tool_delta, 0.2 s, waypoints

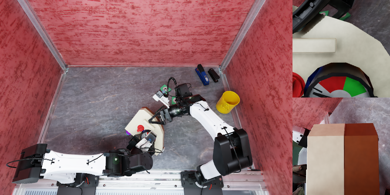R 29 725 328, -90 40 -16, 22 74 63, 80. L -3 754 233, 40 51 76, 77 26 -59, 67. Camera 924, -1 85 52, 100 1 0

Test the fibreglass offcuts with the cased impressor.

R503499498496500497499 L501500500499500499459
